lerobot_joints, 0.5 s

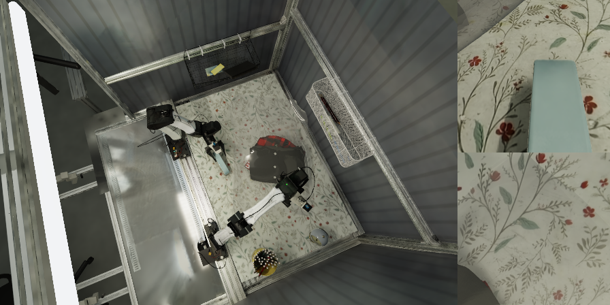R joints 15 118 123 -81 24 81, 439 -255 206, 30 -33 -89, -90 -39 -16, 67. L joints -14 74 13 13 56 45, 190 116 56, 16 -89 -42, -99 -16 -2, 61. Camera 103 -252 1375, 11 27 -96, 93 -37 0
{"right_j1.pos": 15.0, "right_j2.pos": 118.3, "right_j3.pos": 122.7, "right_j4.pos": -81.0, "right_j5.pos": 24.0, "right_j6.pos": 81.0, "right_grip.pos": 71, "left_j1.pos": -13.8, "left_j2.pos": 73.7, "left_j3.pos": 12.6, "left_j4.pos": 13.0, "left_j5.pos": 55.9, "left_j6.pos": 44.7, "left_grip.pos": 64}

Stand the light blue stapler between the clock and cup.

{"right_j1.pos": 15.0, "right_j2.pos": 118.3, "right_j3.pos": 122.7, "right_j4.pos": -81.0, "right_j5.pos": 24.0, "right_j6.pos": 81.0, "right_grip.pos": 70, "left_j1.pos": -17.1, "left_j2.pos": 79.8, "left_j3.pos": 9.8, "left_j4.pos": 25.1, "left_j5.pos": 53.6, "left_j6.pos": 39.7, "left_grip.pos": 66}
